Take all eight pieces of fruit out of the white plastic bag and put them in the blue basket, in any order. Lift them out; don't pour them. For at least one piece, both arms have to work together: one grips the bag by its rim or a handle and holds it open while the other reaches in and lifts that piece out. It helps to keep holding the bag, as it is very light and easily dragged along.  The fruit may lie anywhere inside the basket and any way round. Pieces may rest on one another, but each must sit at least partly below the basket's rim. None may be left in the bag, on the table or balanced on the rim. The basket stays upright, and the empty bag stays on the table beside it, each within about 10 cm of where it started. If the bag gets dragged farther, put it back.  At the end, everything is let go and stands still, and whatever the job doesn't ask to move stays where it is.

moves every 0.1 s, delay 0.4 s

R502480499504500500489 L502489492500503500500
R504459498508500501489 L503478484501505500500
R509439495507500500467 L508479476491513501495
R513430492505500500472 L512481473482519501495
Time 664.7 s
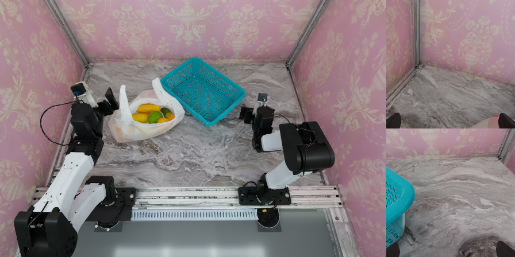C562 R573697384512536592599498488093 L412657371483512598597485519093

R507438489499500499460 L519490470472525502493
R499452486494499499469 L527501465465530502500
R480476482484492498478 L534511462462533501494
R465490479478485496493 L538513459462534500500
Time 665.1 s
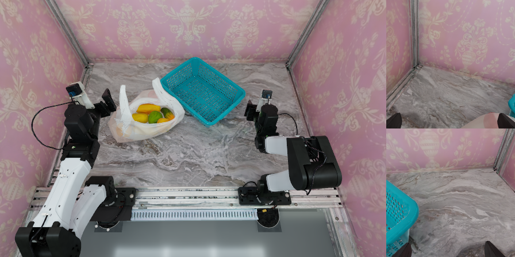C562 R576680383513527595599501486056 L412648365488513598598485514089

R442503476474479494500 L543513459464534499500
R428511473473476493500 L546510458466533499500
R420512469474475493500 L548509460469530498500
R423508467476477492500 L549508462472527499500
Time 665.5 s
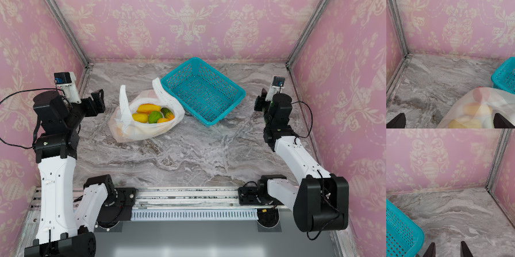C562 R573662380509530595600500491022 L416641358509540591599490494082

R427503467479479492500 L545508466476523499500
R428499468480480492500 L538507471480518499500
R430498470481481493500 L524505478485511500500
R432496471482482493500 L516504484489507500500
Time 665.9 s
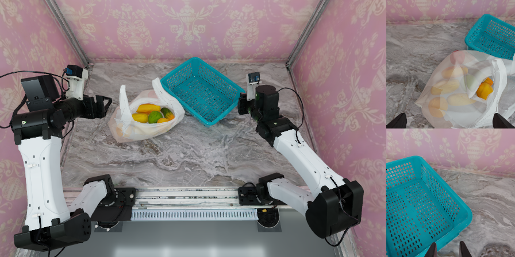C562 R545662372482551584597496524022 L428641351533564569594485470082

R442497474485485494500 L507502489493503500500
R450497476486487496500 L503500492496501500500
R467498482489491497500 L501497494
R478498486492494498500 L501497495
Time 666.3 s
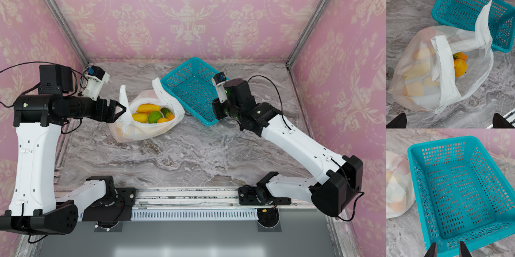C562 R519660363466567566587496549022 L438644346544575550588478457082

R490498491495497499500 L501497496
R496497494497498500500 L501497496
R498496497 L501497497
R498495498 L500499498
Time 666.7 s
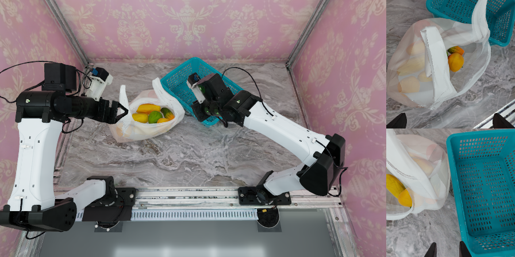C562 R505660358461574554580498560022 L439644345544576548587477457082

R498494499
R498494500
R498495500
R499497500
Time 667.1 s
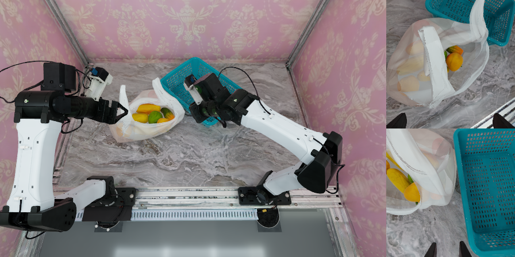C562 R504661356461577551579499562022 L439643344544576548587477457082

hold
hold
hold
L500503504
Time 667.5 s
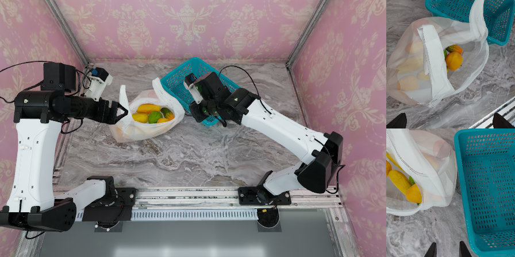C562 R504659356460576551579500562022 L439644344544576547587476457082

L500506507
L503515515
L505523522
L508527526
L510525527
L511521524504499500500
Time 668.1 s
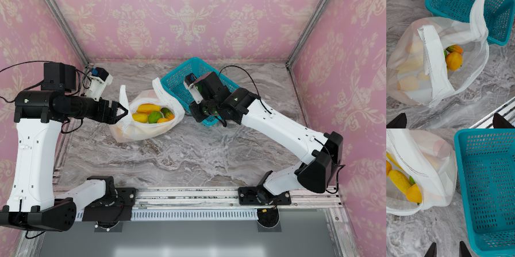C562 R504659356460576551579500562022 L439645345544576547587476457082

L510516521505499500500
L507510518504498500500
L505506515504498500500
L503504511503499500491
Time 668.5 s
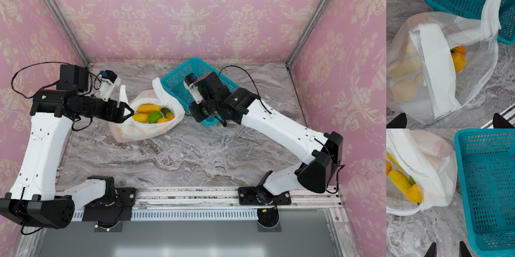C562 R504659356460576551579500562022 L442653349544578544587475457082

L501504507502499500491
L500503505501499500482
L501503504501500500482
L501503503501500500482
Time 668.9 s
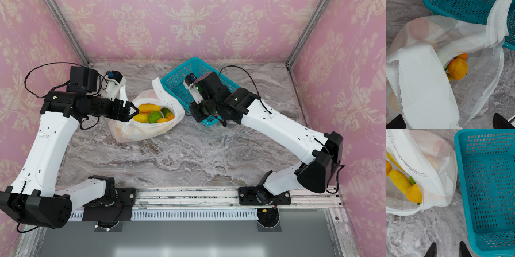C562 R504659356460576551579500562022 L444657353544577546587476457080

L501503503500500500482
L501503502500500500482
L501502501500500500482
L500501501500500500482
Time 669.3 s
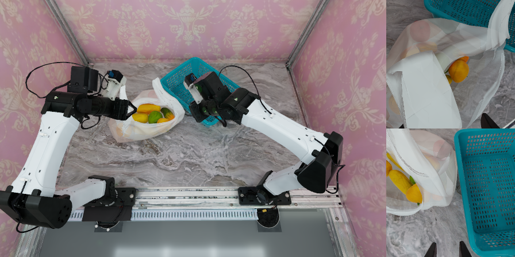C562 R504659356460576551579500562022 L444657354544576548587477457054

L500500500500500500482
L500499500500500500482
L500499500500500500491
L500499500500500500491
